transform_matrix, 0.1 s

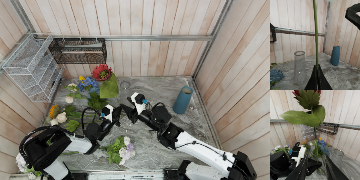R 260 -12 348, 63 77 4, 77 -63 -1, 42. L 308 22 233, 77 -60 22, -63 -78 5, 3. Camera -117 -42 901, 63 -2 -77, -3 -100 0
right matrix: -0.022 0.775 0.632 0.260 -0.038 -0.632 0.774 -0.012 0.999 -0.007 0.043 0.348; gripper: 0.042
left matrix: -0.143 -0.627 0.766 0.308 0.180 -0.777 -0.603 0.022 0.973 0.052 0.224 0.233; gripper: 0.003

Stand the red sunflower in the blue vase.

right matrix: -0.072 0.765 0.640 0.274 -0.086 -0.644 0.760 0.007 0.994 0.000 0.113 0.378; gripper: 0.041
left matrix: -0.135 -0.625 0.769 0.308 0.176 -0.779 -0.602 0.022 0.975 0.054 0.215 0.231; gripper: 0.000
